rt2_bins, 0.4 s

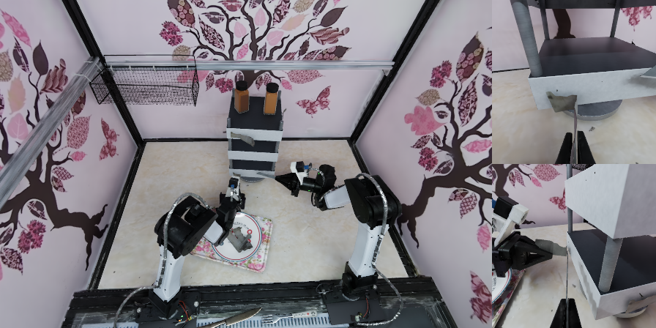R 399 -115 124, 35 94 -6, 94 -35 -1, 2. L 403 56 80, 94 -29 -16, -30 -96 -1, 5. Camera -112 80 870, 62 -7 -78, -9 -100 2

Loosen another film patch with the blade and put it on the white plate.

0 124 112 169 128 129 117 255 101 133 140 145 155 117 255
